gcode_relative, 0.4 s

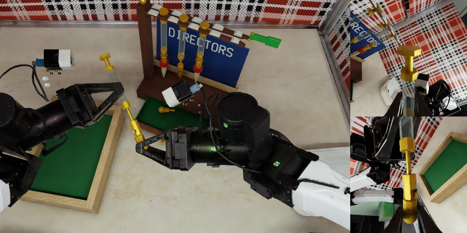R 197 35 257, 11 96 -27, 48 -28 -83, 18. L 292 88 302, 45 -89 9, -40 -11 91, 14. Camera -6 0 755, 47 -4 -88, -2 -100 3

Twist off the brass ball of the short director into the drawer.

T1 G91 G1 X1.4 Y-0.9 Z-0.5 A-0.8 B-0.4 C-0.1 S13.3
T2 G91 G1 X-0.3 Y0.3 Z-0.1 A-0.2 B0.0 C0.2 S0.0
